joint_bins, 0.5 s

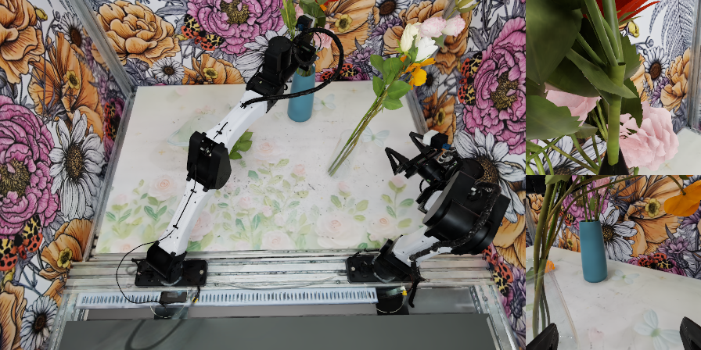R joints -41 88 20 66 -73 0, 318 -368 185, 85 53 0, 53 -85 -1, 95. L joints -34 149 147 5 0 8, 604 -114 331, 82 -57 5, -56 -82 -15, 0. Camera -160 22 888, 48 1 -88, -1 -100 -2

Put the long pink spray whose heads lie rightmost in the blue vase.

128 128 128 128 128 128 254 128 134 140 119 128 128 75
